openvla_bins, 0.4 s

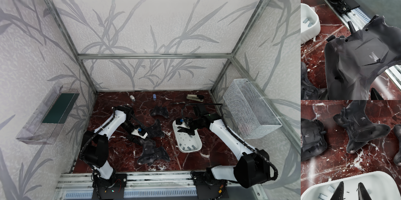R 189 192 802, -65 40 65, 5 -83 55, 18. L -49 250 754, 64 73 22, -55 64 -54, 51. Camera 912, 0 -62 -79

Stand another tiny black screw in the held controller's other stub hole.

152 116 152 128 158 106 50 128 128 128 128 128 128 33
